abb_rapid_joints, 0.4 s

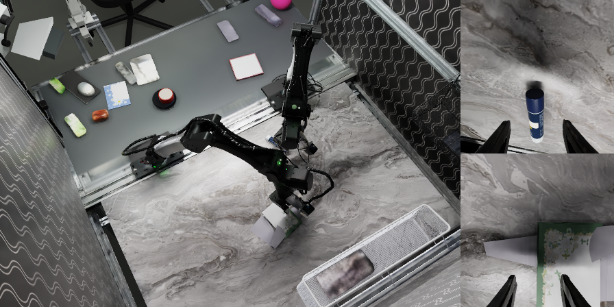R joints 41 130 107 -46 8 27, 413 22 52, 35 13 -93, 23 -97 -5, 46. L joints -39 90 58 -59 0 -59, 202 141 62, -1 1 -100, 34 -94 -1, 55. Camera 729 -393 1390, -40 22 -89, 49 87 0
T_ROB_R: MoveAbsJ [41.3,130.2,107.3,-46.3,7.7,26.5], vmax, fine, tool0;
T_ROB_R: g_MoveTo 46.2;
T_ROB_L: MoveAbsJ [-39.2,89.9,58.4,-58.6,0.3,-59.0], vmax, fine, tool0;
T_ROB_L: g_MoveTo 55.2;

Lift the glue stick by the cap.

T_ROB_R: MoveAbsJ [41.2,116.8,92.8,-44.7,6.1,20.8], vmax, fine, tool0;
T_ROB_R: g_MoveTo 46.1;
T_ROB_L: MoveAbsJ [-39.3,92.0,51.5,-49.4,0.7,-59.6], vmax, fine, tool0;
T_ROB_L: g_MoveTo 55.7;
